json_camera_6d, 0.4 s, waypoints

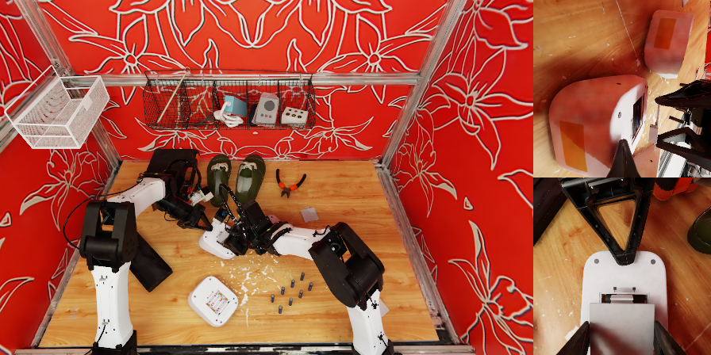R -123 195 909, -66 21 72, 44 -67 60, 53. L -192 167 932, 70 57 43, 64 -24 -73, 0. Camera 873, 0 -67 -75
{"right": {"position": [-0.123, 0.195, 0.909], "rotation": [-0.611, -0.709, -0.353, 0.436, -0.673, 0.597], "gripper": 0.053}, "left": {"position": [-0.192, 0.167, 0.932], "rotation": [0.312, -0.785, 0.536, 0.640, -0.243, -0.729], "gripper": 0.000}}

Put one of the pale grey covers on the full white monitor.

{"right": {"position": [-0.124, 0.196, 0.917], "rotation": [-0.610, -0.709, -0.353, 0.438, -0.673, 0.595], "gripper": 0.012}, "left": {"position": [-0.199, 0.182, 0.939], "rotation": [0.325, -0.756, 0.569, 0.680, -0.232, -0.695], "gripper": 0.000}}
